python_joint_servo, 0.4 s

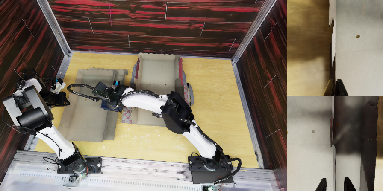R joints 62 133 115 -46 11 67, 284 174 82, 37 29 -89, -6 -94 -33, 26. L joints 31 104 69 -54 23 31, 311 415 64, 22 -34 -92, -4 -94 34, 2. Camera -173 2 889, 54 0 -84, -2 -100 -1
right.servo_j([1.079, 2.327, 2.008, -0.801, 0.196, 1.164])
right.gripper.move(0.026)
left.servo_j([0.537, 1.818, 1.210, -0.943, 0.409, 0.536])
left.gripper.move(0.002)

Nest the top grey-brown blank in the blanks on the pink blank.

right.servo_j([1.067, 2.404, 2.067, -0.774, 0.188, 1.154])
right.gripper.move(0.027)
left.gripper.move(0.000)
